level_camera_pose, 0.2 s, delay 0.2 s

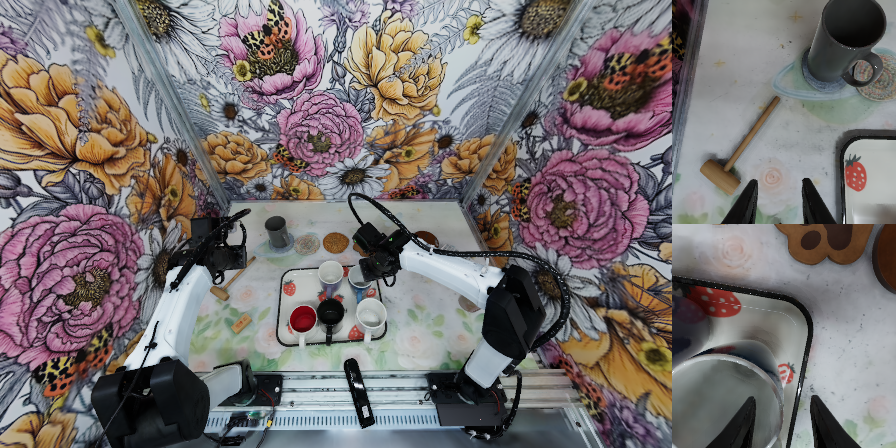R 124 683 369, -4 96 26, 97 -3 24, 41. L -303 613 386, -5 83 56, 100 0 9, 31. Camera 794, 0 76 65, 100 0 0
R531671342496596526597497524041 L424653346495583556600500509031

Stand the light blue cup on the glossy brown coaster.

R529674344494596528597499524040 L424653346495583556600500509032
